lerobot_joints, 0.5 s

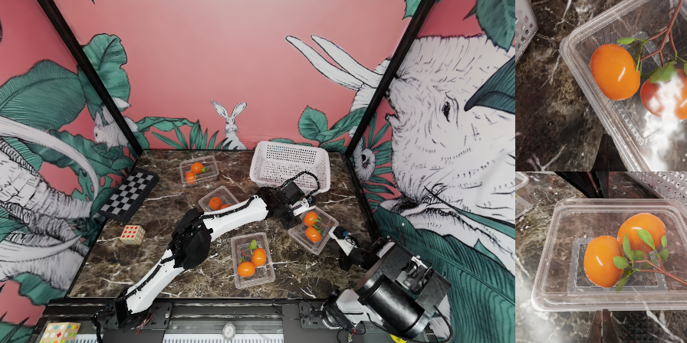R joints -49 84 31 -47 -53 -102, 207 -335 53, 54 59 -60, 74 -68 0, 0. L joints -56 144 128 -43 6 13, 312 -218 58, 17 -49 -85, -95 -32 -1, 0. Camera -52 -59 798, 64 -1 -77, 0 -100 1
{"right_j1.pos": -48.8, "right_j2.pos": 83.9, "right_j3.pos": 30.8, "right_j4.pos": -47.1, "right_j5.pos": -52.9, "right_j6.pos": -102.2, "right_grip.pos": 0, "left_j1.pos": -55.7, "left_j2.pos": 144.5, "left_j3.pos": 127.9, "left_j4.pos": -42.8, "left_j5.pos": 6.3, "left_j6.pos": 13.0, "left_grip.pos": 0}

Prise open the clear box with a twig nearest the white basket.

{"right_j1.pos": -47.6, "right_j2.pos": 81.4, "right_j3.pos": 31.8, "right_j4.pos": -49.2, "right_j5.pos": -53.1, "right_j6.pos": -100.5, "right_grip.pos": 0, "left_j1.pos": -56.2, "left_j2.pos": 146.5, "left_j3.pos": 129.7, "left_j4.pos": -43.4, "left_j5.pos": 6.5, "left_j6.pos": 12.7, "left_grip.pos": 0}
